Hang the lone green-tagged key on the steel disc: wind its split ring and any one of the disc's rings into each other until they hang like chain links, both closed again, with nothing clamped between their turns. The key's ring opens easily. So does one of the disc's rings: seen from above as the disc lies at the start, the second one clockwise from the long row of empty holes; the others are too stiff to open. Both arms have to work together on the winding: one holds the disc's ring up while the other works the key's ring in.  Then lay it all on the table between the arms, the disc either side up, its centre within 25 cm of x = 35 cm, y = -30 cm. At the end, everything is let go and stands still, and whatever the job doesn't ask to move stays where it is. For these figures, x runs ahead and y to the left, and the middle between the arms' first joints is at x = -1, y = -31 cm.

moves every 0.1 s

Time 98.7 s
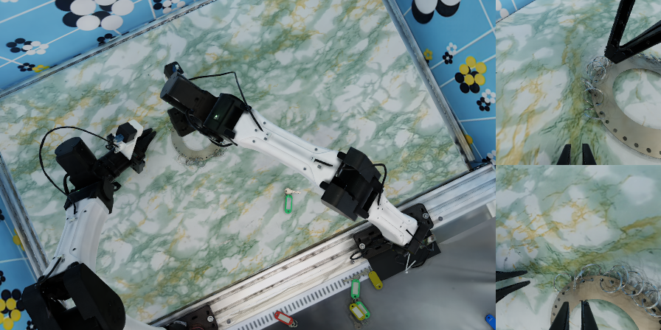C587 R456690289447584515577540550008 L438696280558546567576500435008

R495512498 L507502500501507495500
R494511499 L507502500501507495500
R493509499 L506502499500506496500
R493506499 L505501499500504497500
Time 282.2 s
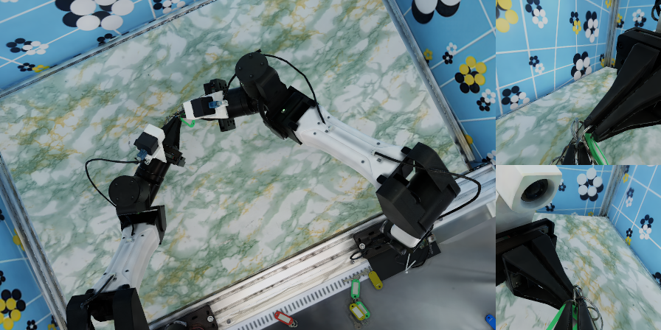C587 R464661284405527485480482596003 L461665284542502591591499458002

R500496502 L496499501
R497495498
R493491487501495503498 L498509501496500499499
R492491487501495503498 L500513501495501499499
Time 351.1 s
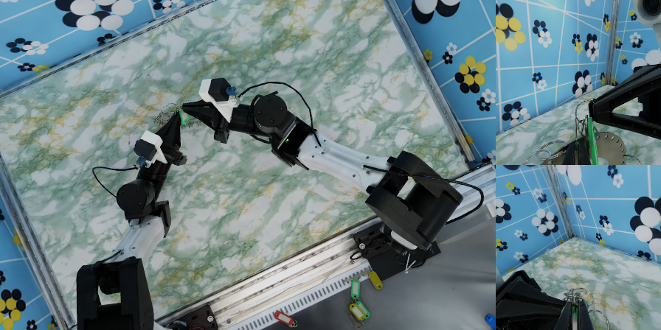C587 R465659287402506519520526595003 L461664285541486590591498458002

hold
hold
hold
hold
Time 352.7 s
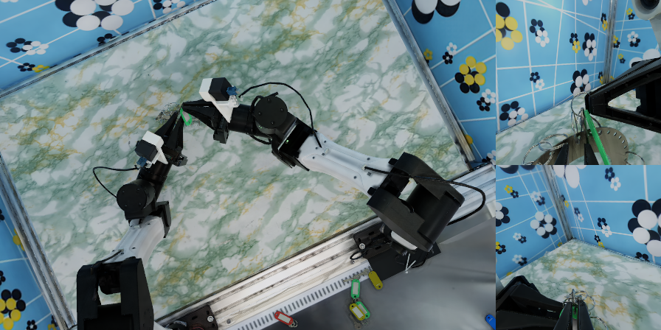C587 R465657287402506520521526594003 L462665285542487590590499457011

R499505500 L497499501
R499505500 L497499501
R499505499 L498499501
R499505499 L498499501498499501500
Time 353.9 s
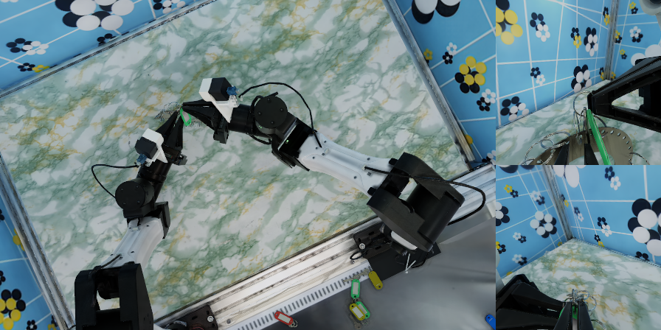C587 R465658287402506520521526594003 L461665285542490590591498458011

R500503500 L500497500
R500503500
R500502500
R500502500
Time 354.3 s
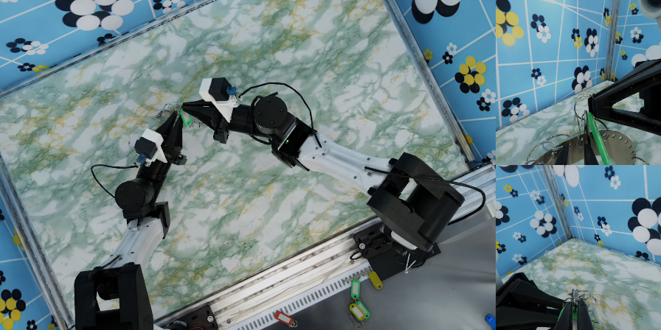C587 R465658287402506520521526594003 L461665285541490590591498458011

R500502500
R500502501
hold
R500502501
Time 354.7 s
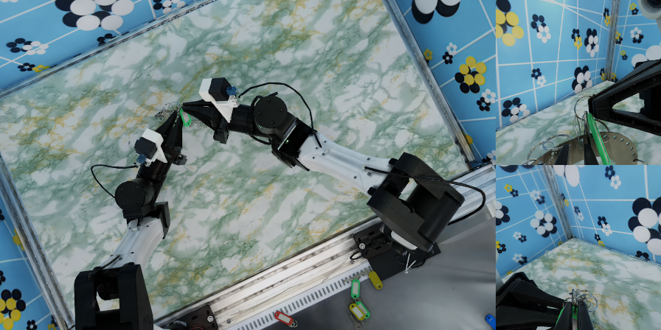C587 R465658287402506520521526594003 L461665285541490590591498458011

R500502501
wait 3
L500499499493500504500
L500499498487500507500
L500498497481500509500
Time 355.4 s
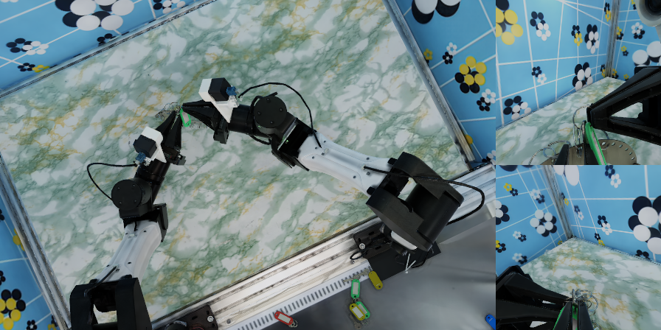C587 R465658287402507520521527594003 L461661284541496591591500459011

L500504498477501510500
L500515499473501510500
L499520501471500510500
L499522499470500510500
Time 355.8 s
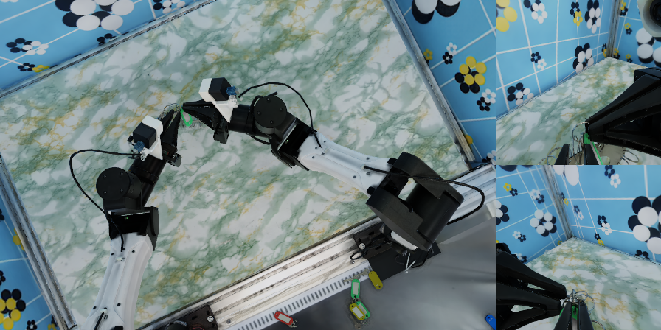C587 R465658287402507520521527594003 L461658284541517590591501459011

L499520497470500511500
L500518495470500511500
L499516494470500511500
L499516492470500511500
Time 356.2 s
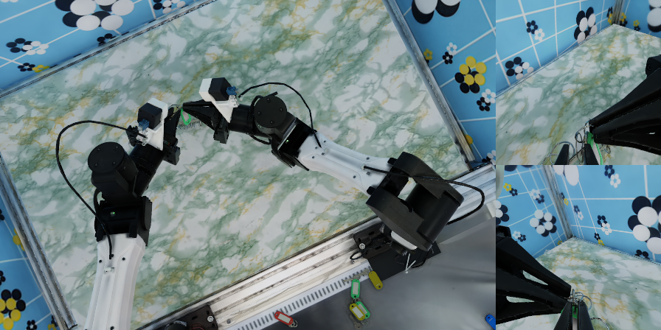C587 R465658287402507520521527594003 L461658285537542583591501459011

L499515491470500511500
L499518490470500510500
L499524490468500510500
L498533490466500510500
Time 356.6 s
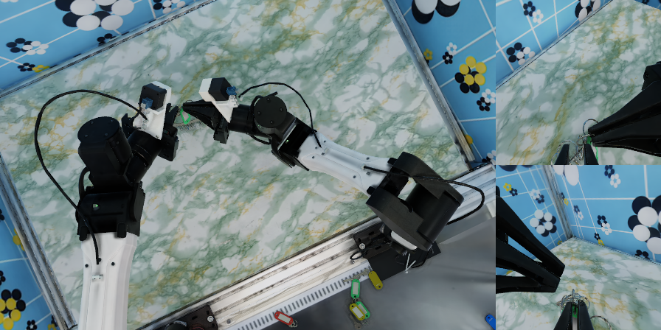C587 R465658287402507520521527594003 L461653285531561573591503459011

L498536489465500510500
L498534487465500510500
L498530486466500511500
L498529484472500508500
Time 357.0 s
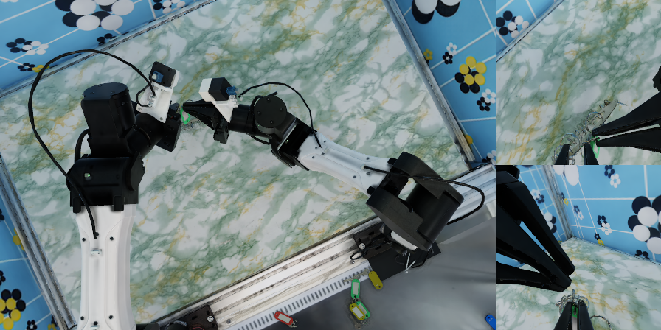C587 R465658287402507520521527594003 L461653287523579557591503459011

L499530482479500504500
L498531481483499502500
L498525489488499500500
L499521495491500500500
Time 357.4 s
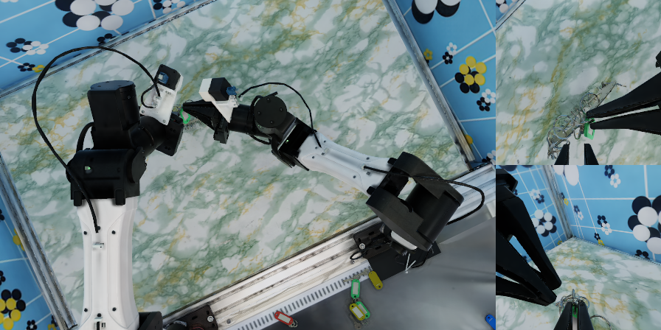C587 R465658287402507520521527594003 L460657282520586548591501459011

L500519498493500499500
L500516500495500499500
L500510500
L500502501
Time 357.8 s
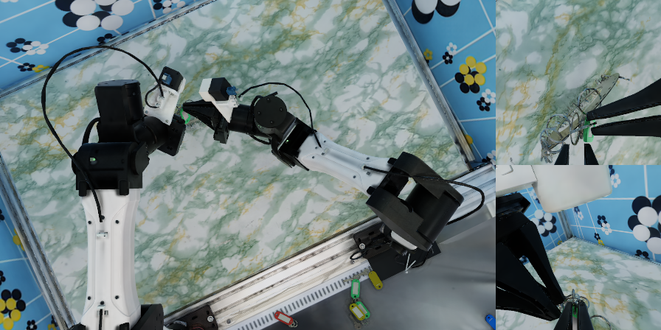C587 R465658287402507520521527594003 L460661282520588543591499459011

hold
L500499502
L501499502
hold
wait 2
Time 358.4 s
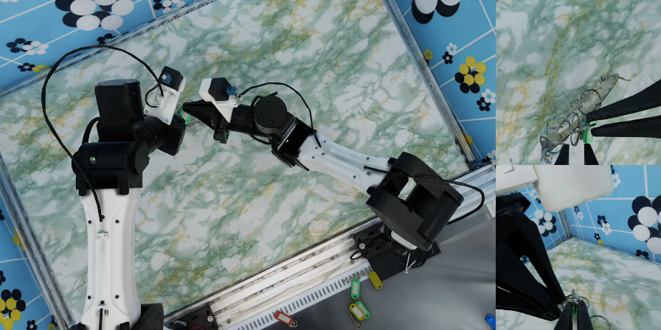C587 R465658287402507520521527594003 L461661282521588543591498459011

hold
L500499501
L499500502
L499501503
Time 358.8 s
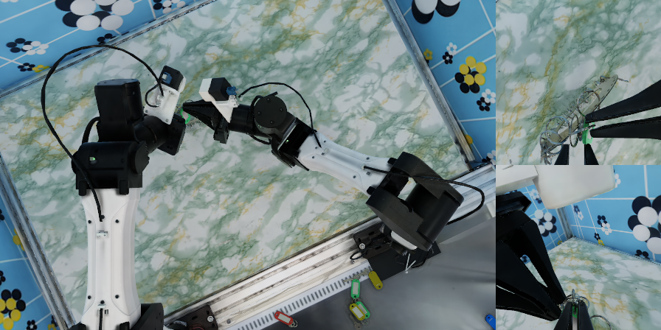C587 R465658287402507520521527594003 L461661282521588543591498459011

L500502503
L500502502
hold
hold
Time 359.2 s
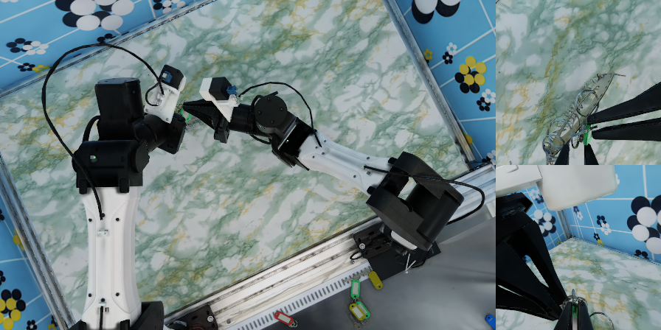C587 R466658287402507520521527594003 L461661283521588543591498459011

hold
hold
hold
hold
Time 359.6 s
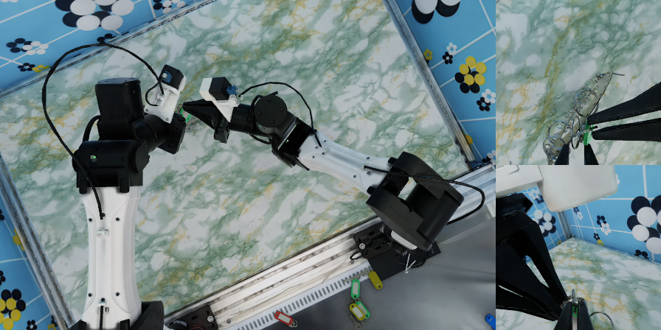C587 R466658287402507520521527594003 L461661283521588543591498459011

hold
hold
hold
hold
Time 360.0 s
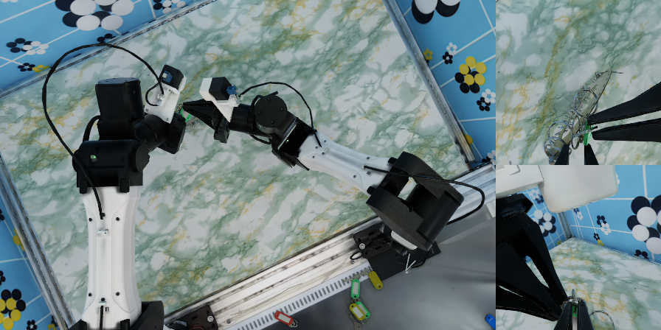C587 R466658287402507520521527594003 L461661283521588543591498459011

hold
hold
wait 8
L500500500500500500489
L500500500500500500489
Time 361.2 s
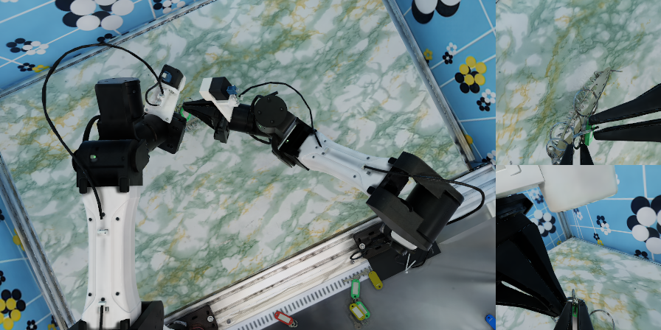C587 R466658287402507520522527594003 L461661283521588543591498459005

hold
hold
hold
hold
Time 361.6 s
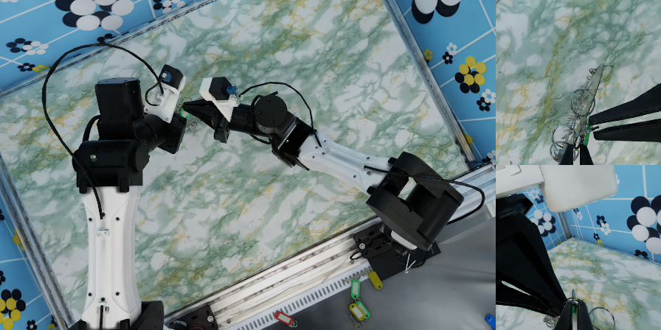C587 R466658287402507520522527594003 L461661283521588543591498459005

hold
hold
hold
hold
hold
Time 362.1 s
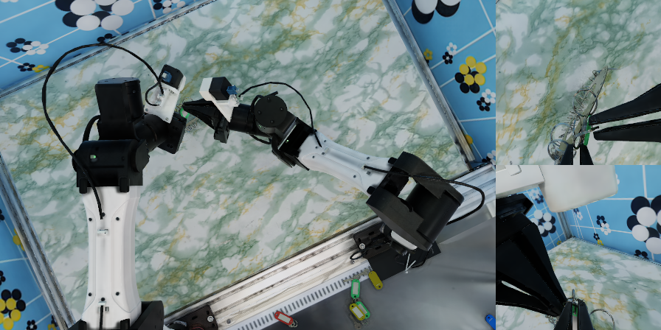C587 R466658287402507520522527594003 L461662283521588543591498459005

hold
hold
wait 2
L501500500500500500509
hold
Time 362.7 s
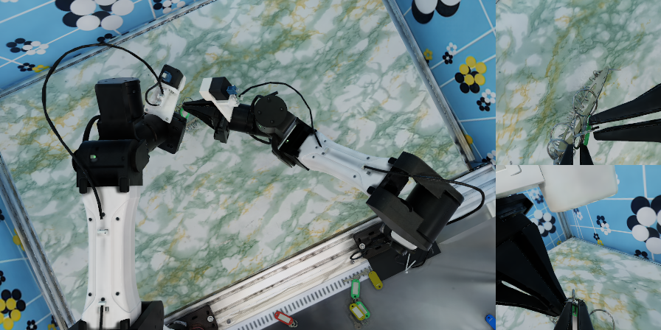C587 R466658287402507520522527594003 L461662283521588543591498459005

hold
hold
hold
L500501500508500497500
L500502500515500494500
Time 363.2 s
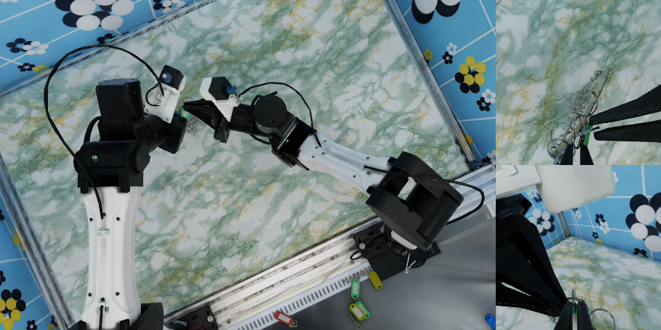C587 R466660287403509520522527594003 L461663283522586545591499459005

R499497498 L501500500521500491500
R500490500502500503498 L503493502524501489500
R501487503503501504498 L504489505527501488500
R502486504503501504498 L505488506527501488500
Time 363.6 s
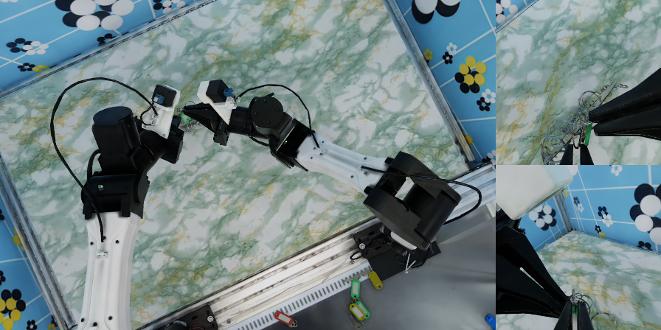C587 R465662286402511519521528594003 L460666282530572563591498459005

R502487504503501504498 L505488506520501491500
R502487504503501504498 L504487505513501494500
R501488503503501503498 L502487503507500497500
R500492499 L501491499503499499500
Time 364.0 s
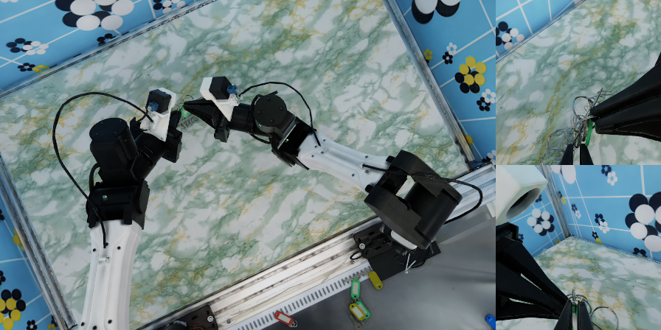C587 R466660288403507521522527594003 L461664285534561572591499458005

R499496497 L501495496
R499497496 L501497495
R499498496 L499497495
R499498496 L499497495
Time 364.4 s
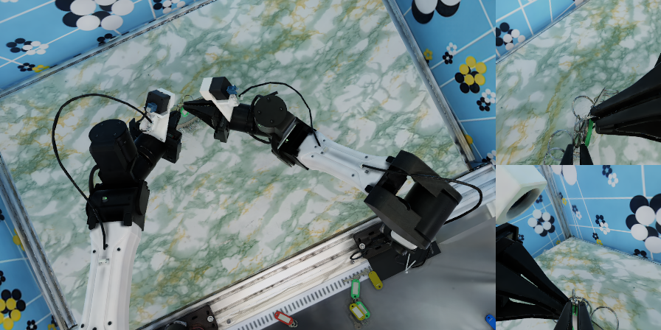C587 R465659288402507521522527594003 L461664284534560572591498458004

R499498498 L500497497
L500498498
hold
R500502499 L500501499
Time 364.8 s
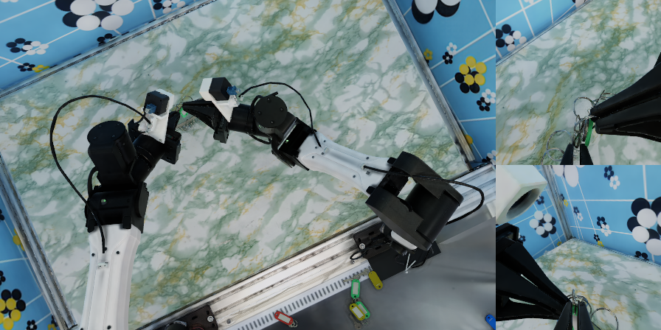C587 R465658287402506520521526594003 L461663284534560572591499459004

R500502500 L500502499
hold
hold
hold
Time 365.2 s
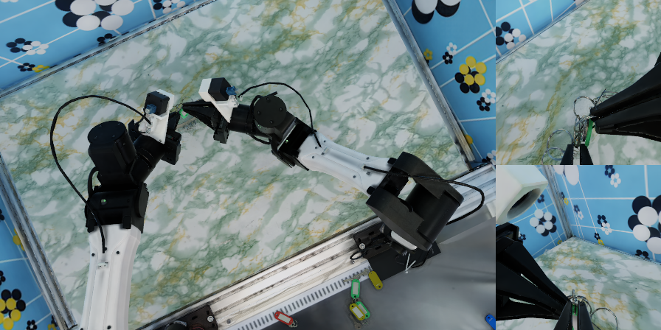C587 R465659287402507520521526594003 L460663284534561572591498459004

hold
hold
hold
hold
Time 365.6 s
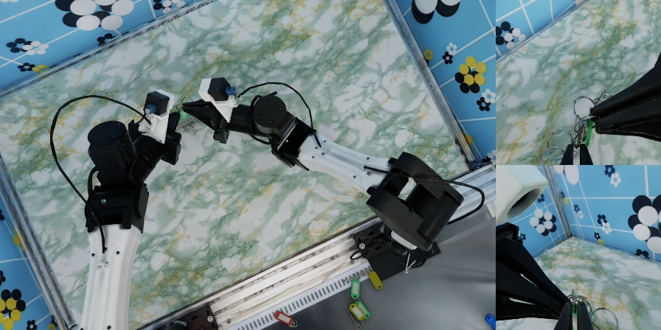C587 R465659287402507520521526594003 L460663284534561572591498459004

hold
hold
hold
hold
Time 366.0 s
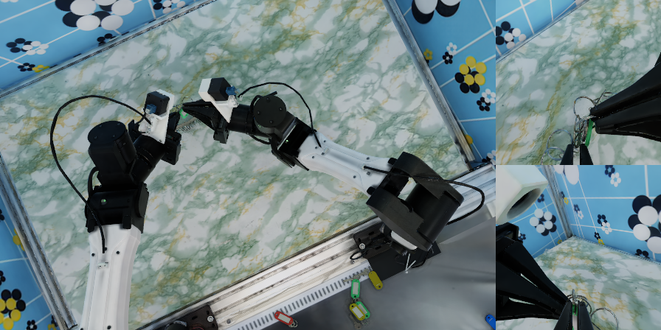C587 R465659287402507520521526594003 L460663284534561572591498459004

hold
hold
hold
hold
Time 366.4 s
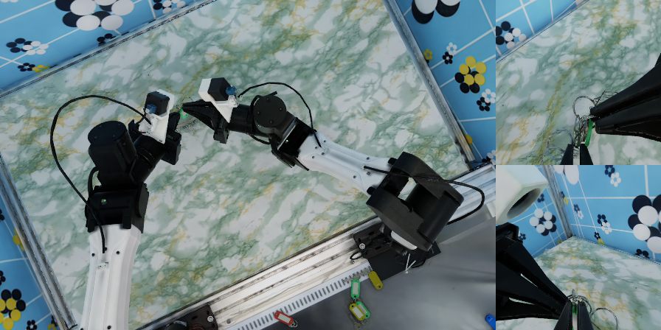C587 R465659287402507520521526594003 L460663284533561572591498459004

hold
hold
hold
hold
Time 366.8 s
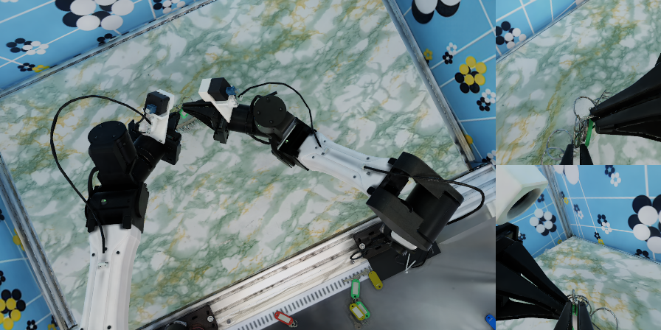C587 R465659287402507520521526594003 L460663284533561572591498459004

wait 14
R500500501499501500498 L501500501508500496500
R501501501498502501498 L501501501515500493500
R501501501497503501498 L501501501521500490500
R501500501496504501498 L501498503524501488500
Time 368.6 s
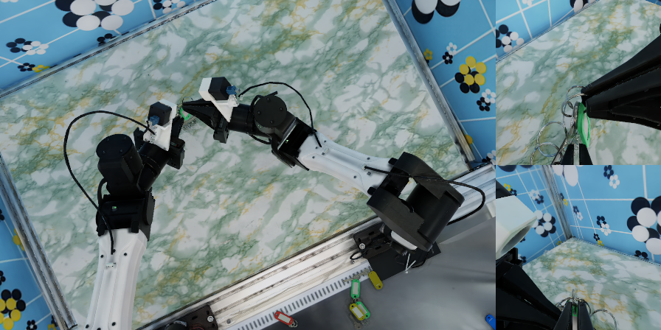C587 R465657287402506521522526594003 L462669282536553577591497459004

R501504501495505500498 L499487508529501488500
R501510501493505499498 L497475513533500488500
R500515501493504498498 L494475513527500491500
R501517501494503497498 L493481511519499494500
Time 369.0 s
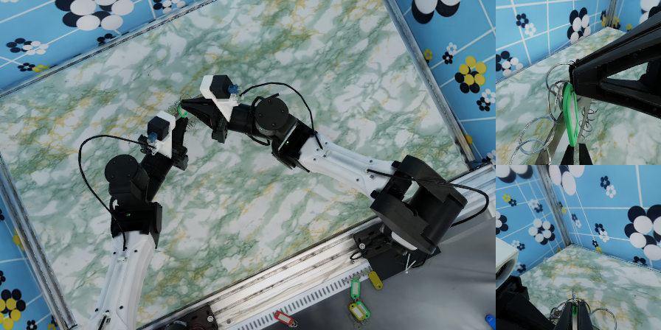C587 R465654288403503524524528593003 L464668283541532585590497458004

R501518500495503496498 L492484508512499497500
R501520499495502495498 L492486505509499498500
R500523498494501495498 L492490504507499499500
R500524497494500494498 L492494503505499499500
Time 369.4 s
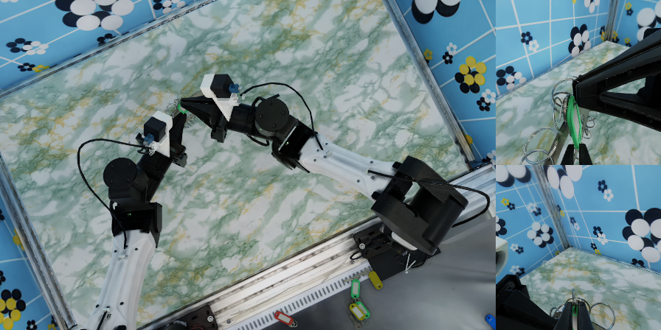C587 R465653288403502525525529592003 L464664284542524588590499457004

R501522498495500495498 L493499502
R501521499496500495498 L495502501
R501518500497500496498 L497505500
R501515500498500497498 L498504500
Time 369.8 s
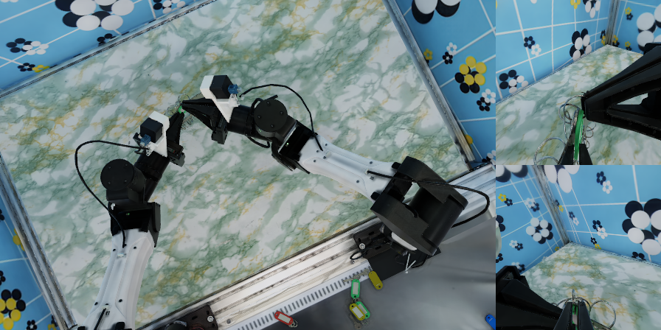C587 R466656287403506525526531592003 L463664285542522588590499457004

R500512500 L498502500
R500510501 L497500501
R500509501 L497500501
R500507500 L498499501
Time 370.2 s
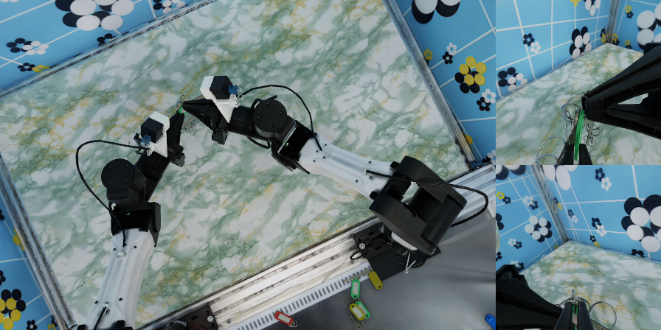C587 R466657288404507525526531591003 L463665284542523588590498457004

R500506500 L498498501
R500504500 L499497501
R500504500 L499496501
R500503500 L500496501
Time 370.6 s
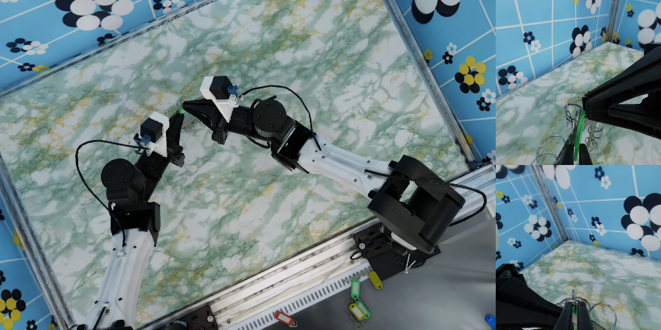C587 R465658288404507525526531591003 L462665284542524588590498458004

R500503500 L500496501
R500502500 L500495501
L500495501
L500495501
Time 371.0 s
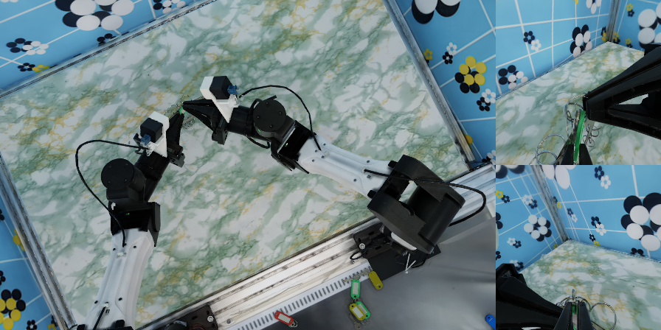C587 R465658288404507526526531591003 L462665284542524588591498458004

L500496501
L500496501
L500496501
L500496501
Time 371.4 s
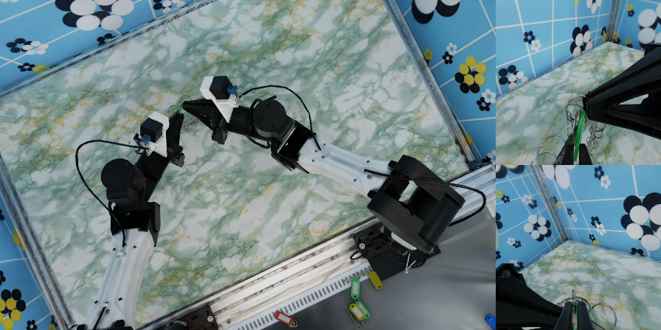C587 R465658288404507526526531591003 L462665284542524588591498458004

L500496501
L500496501
L500496501
L500496501
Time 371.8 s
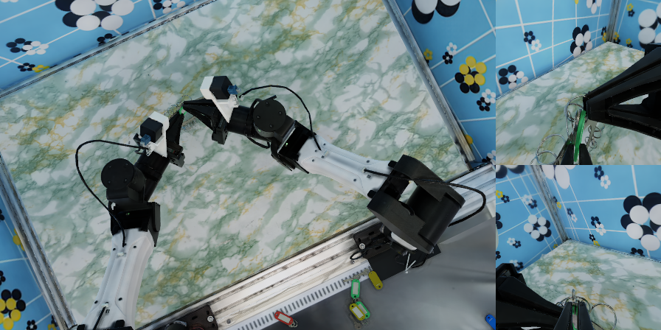C587 R466658288404507526526531591003 L462665284542524588591498458004

L500496501
L500496501
L500496501
L500496501
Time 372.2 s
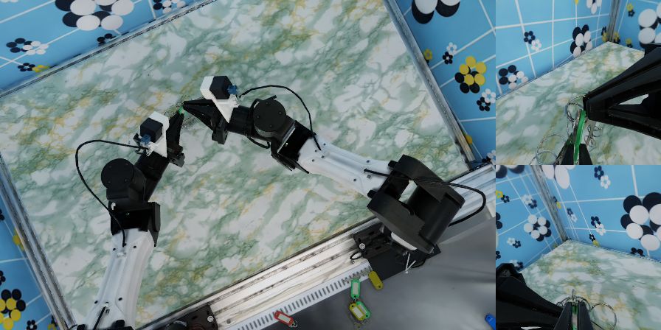C587 R466658288404507526526531591003 L462665284541524588591498458004

L500496501
L500496501
L500496501
L500496501
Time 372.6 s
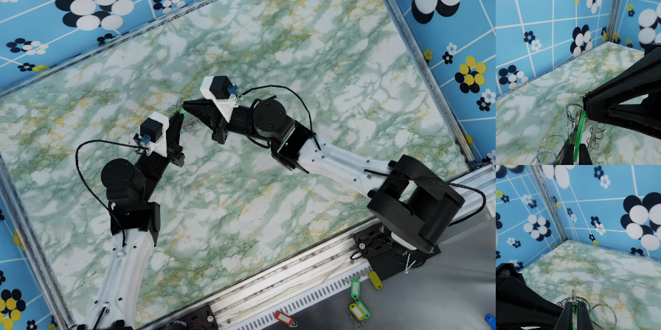C587 R466658288404507526527531591003 L462665284541524588591498458004

L500496501
L500496501
L500497500
L500497500
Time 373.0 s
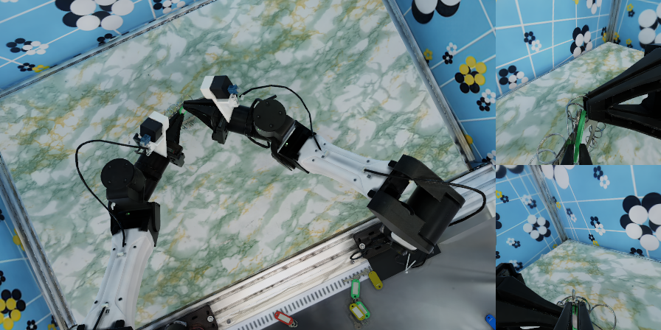C587 R466658288404507526527531591003 L462665285541524588591498458004

L500497500
L500497500
L500497500
L500497500
